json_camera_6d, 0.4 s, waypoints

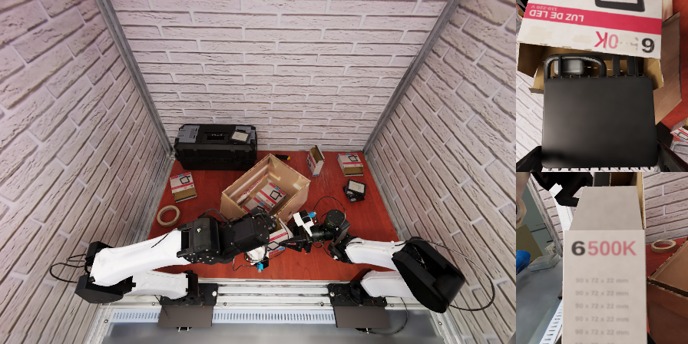R 82 227 716, -99 10 -7, -12 -59 79, 37. L -24 152 639, 28 -12 95, -78 55 30, 90. Camera 893, 2 -63 -78
{"right": {"position": [0.082, 0.227, 0.716], "rotation": [-0.039, -0.797, -0.603, -0.121, -0.595, 0.795], "gripper": 0.037}, "left": {"position": [-0.024, 0.152, 0.639], "rotation": [0.558, 0.827, -0.065, -0.780, 0.550, 0.298], "gripper": 0.090}}

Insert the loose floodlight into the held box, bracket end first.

{"right": {"position": [0.082, 0.227, 0.716], "rotation": [-0.039, -0.797, -0.603, -0.121, -0.595, 0.795], "gripper": 0.035}, "left": {"position": [-0.010, 0.147, 0.634], "rotation": [0.451, 0.892, -0.031, -0.868, 0.446, 0.216], "gripper": 0.049}}
